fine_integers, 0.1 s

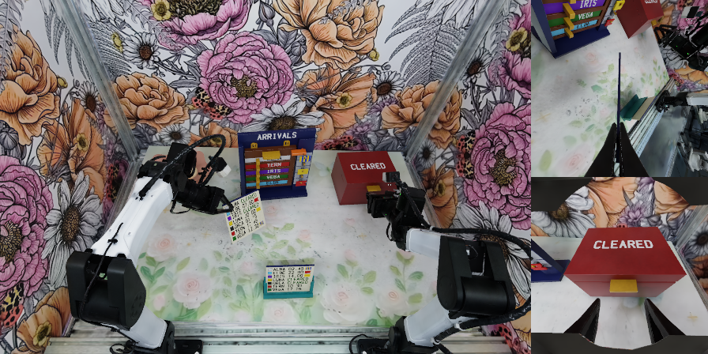R 439 -332 121, 90 6 -43, 7 -100 1, 60. L 311 143 227, 14 -69 -71, -50 -67 55, 3. Camera -140 58 887, 65 -2 -76, -1 -100 2
43861,-33157,12123,-26272,-1018,-16559,6027,31106,14341,22673,23388,-5636,4125,271

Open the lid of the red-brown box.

46153,-33167,11170,-26304,-962,-16683,5996,31095,14343,22650,23392,-5615,4110,0
